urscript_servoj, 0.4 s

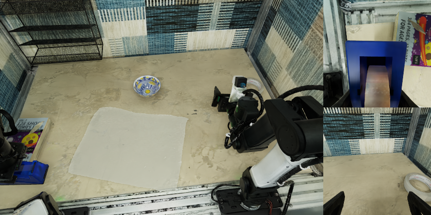R joints 1 89 11 72 7 2, 365 -322 123, 99 -12 -12, -12 -99 -2, 92. L joints 25 56 46 -71 -12 -60, 135 403 117, 5 27 -96, 100 -8 3, 56. Camera -136 -15 718, 60 -6 -80, -11 -99 -1
servoj([0.0124, 1.5518, 0.1905, 1.2576, 0.1145, 0.0363]) # right
rq_move(0) # right
servoj([0.4385, 0.9706, 0.8034, -1.2311, -0.2113, -1.0438]) # left
rq_move(99) # left

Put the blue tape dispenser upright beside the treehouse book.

servoj([0.5008, 0.9899, 0.7804, -1.2277, -0.1926, -1.0057]) # left
rq_move(210) # left
